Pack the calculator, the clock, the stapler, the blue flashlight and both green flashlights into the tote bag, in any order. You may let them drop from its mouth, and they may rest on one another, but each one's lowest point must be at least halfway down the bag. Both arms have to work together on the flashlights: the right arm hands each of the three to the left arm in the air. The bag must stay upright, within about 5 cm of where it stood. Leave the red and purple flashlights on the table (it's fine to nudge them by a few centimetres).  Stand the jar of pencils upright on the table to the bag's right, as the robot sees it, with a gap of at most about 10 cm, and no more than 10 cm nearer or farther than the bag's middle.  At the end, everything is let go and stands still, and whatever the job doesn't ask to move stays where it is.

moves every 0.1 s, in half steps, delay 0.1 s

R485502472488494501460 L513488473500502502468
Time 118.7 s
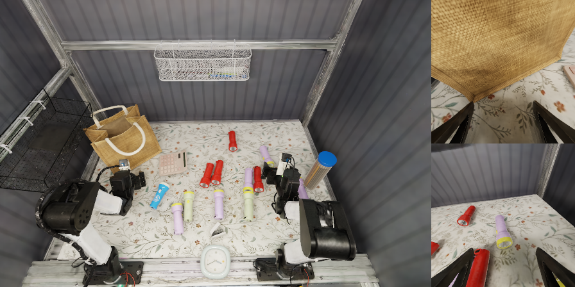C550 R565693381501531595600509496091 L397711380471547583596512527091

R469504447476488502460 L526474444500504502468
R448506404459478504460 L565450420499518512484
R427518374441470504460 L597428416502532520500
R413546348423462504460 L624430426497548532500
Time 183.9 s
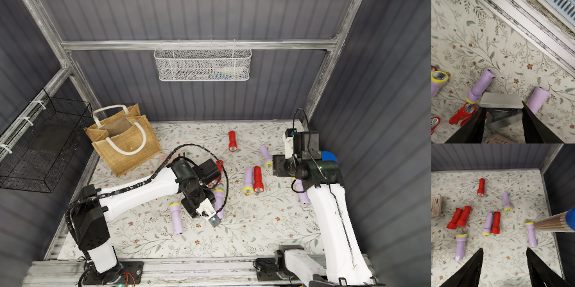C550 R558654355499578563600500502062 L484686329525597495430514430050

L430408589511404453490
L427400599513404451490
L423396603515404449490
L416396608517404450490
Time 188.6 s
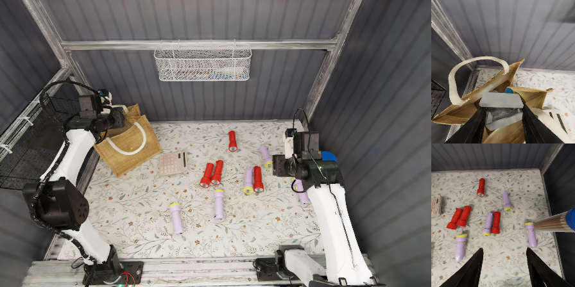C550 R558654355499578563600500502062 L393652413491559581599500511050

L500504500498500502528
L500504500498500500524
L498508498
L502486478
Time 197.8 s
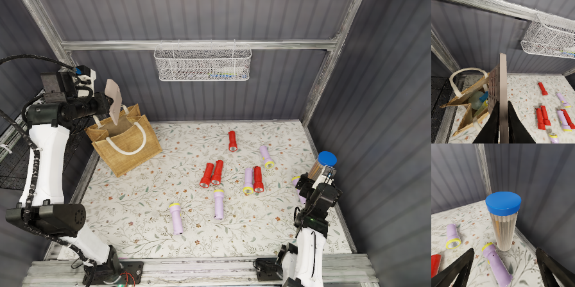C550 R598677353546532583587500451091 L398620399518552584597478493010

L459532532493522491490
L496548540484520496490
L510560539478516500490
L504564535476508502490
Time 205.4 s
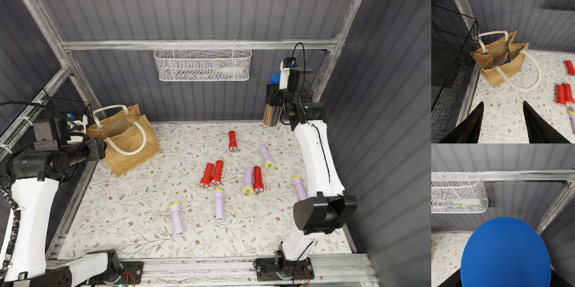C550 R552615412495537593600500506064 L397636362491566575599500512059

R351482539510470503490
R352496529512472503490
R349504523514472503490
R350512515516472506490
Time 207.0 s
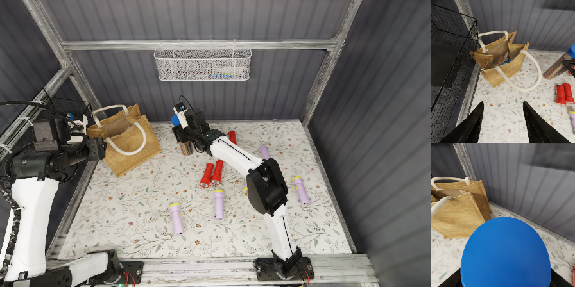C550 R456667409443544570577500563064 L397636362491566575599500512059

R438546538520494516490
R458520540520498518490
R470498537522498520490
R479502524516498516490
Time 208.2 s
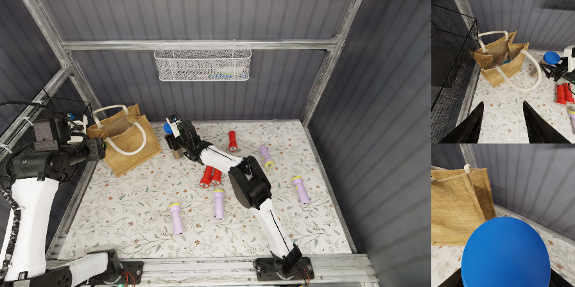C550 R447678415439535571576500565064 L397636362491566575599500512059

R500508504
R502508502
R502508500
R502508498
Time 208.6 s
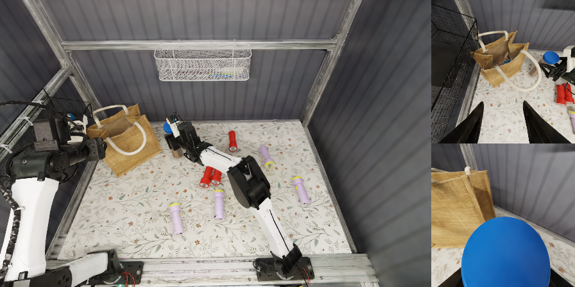C550 R447678415439533572576500565064 L397636362491566575599500512059

R502508498
R502508498
R500506498
R500506498
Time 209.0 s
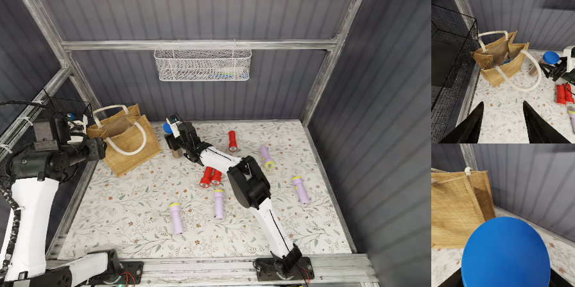C550 R447678415439532572576500565064 L397636362491566575599500512059

R500506498
R500506498
R500508498
R500506498
R500506498
R500506498
R500506498
R500506498
R500506498
R502506498
R502506498498500498528
R500506498498500498528
R502506498498500498524
R502492502
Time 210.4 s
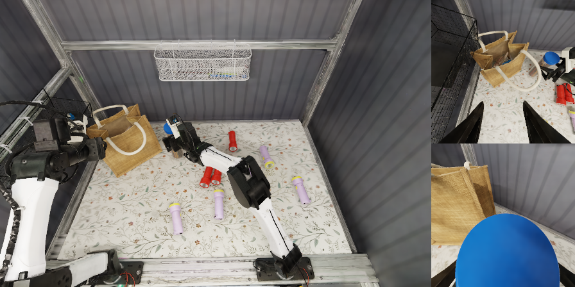C550 R447680414439536570575500566090 L397636362491566575599500512059

R515486489506502505500
R527484475506502505500
R545472454506502505500
R552422443513502511500
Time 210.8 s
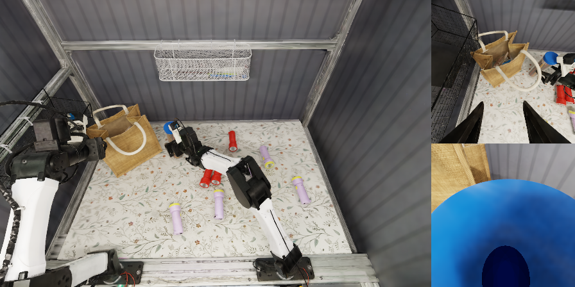C550 R451690410440542568575500566091 L397636362491566575599500512059

R559394438517502514500
R556378441518502516500
R549380453520502516500
R543390458519502514500
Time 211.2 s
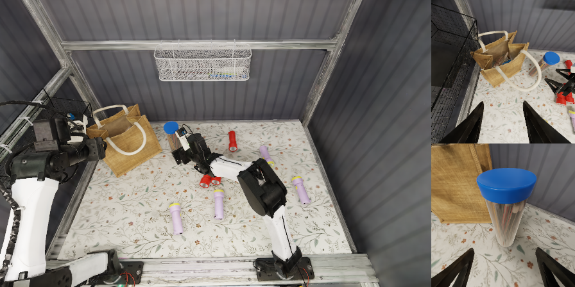C550 R460685400440542568575500566091 L397636362491566575599500512059

R531410469517502512500
R522428478513502509500
R513438489513502509500
R508446497511502509500
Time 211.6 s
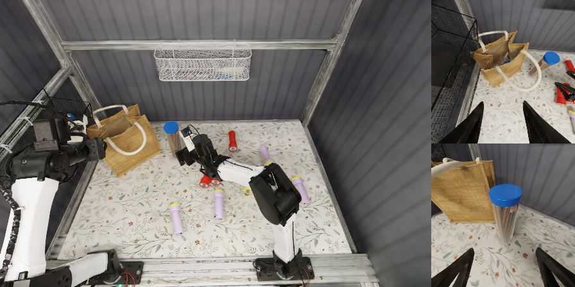C550 R464678394439540569575500566091 L397636362491566575599500512059

R506448499511502509500
R504446500513502509500
R504446500513502509500
R504446500513502509500
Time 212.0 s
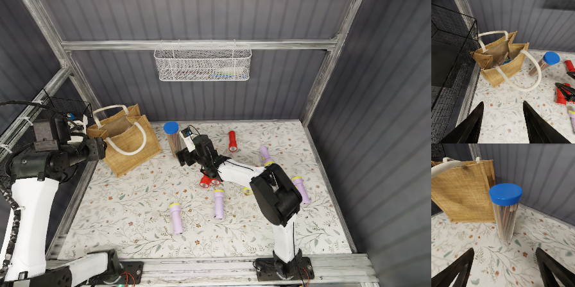C550 R464678394439539569575500566091 L397636362491566575599500512059

R504448502511502509500
R502460502509502507500
R502482502
hold
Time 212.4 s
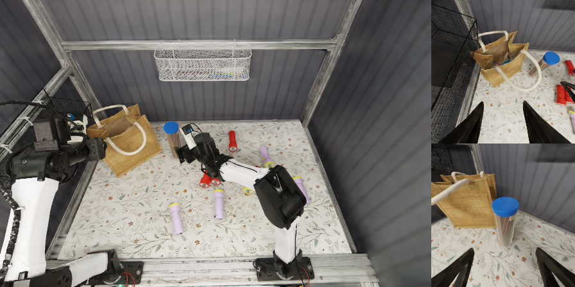C550 R465671394438533571575500566091 L397636362491566575599500512059

R502510502
R502510500
R502510500
R502510500
R500508500
R500506500
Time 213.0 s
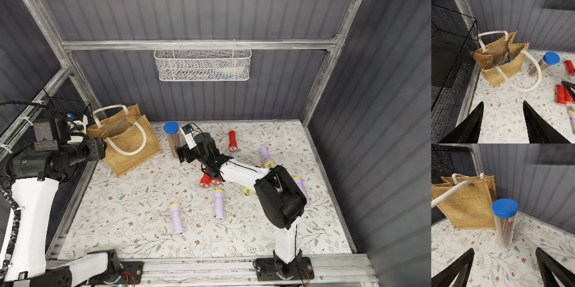C550 R465670394438532571575500566091 L397636362491566575599500512059

R500506500
R500506500
R500506500
R500506500
R500506500
R500506500
R500506500
R500506500
R500506500
R500506500
R500506500
R498504500
R498504500
R500504500
hold
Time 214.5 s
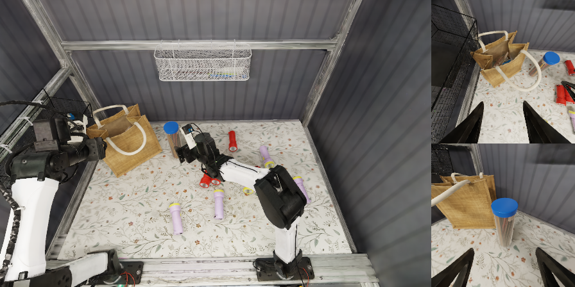C550 R465671394438533571576500565091 L397636362491566575599500512059

hold
hold
hold
hold
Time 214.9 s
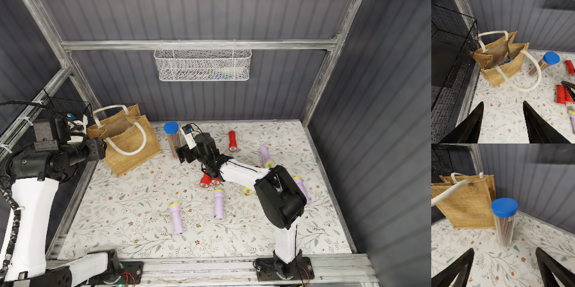C550 R465671394438533571576500565091 L397636362491566575599500512059

done
